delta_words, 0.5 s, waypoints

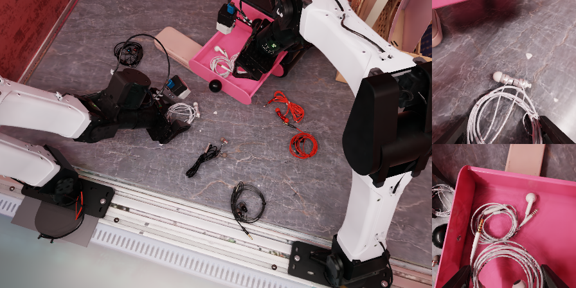R 66 584 460, -45 87 21, 45 1 89, 67. L -92 690 378, 63 68 38, 51 1 -86, 70. Camera 704, 0 92 40, 100 0 0

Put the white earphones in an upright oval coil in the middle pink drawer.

R left 1 down 6 near 3 tipnear 1 open 15 L left 8 up 44 near 8 tipnear 2 ccw 1 tipleft 2 close 18
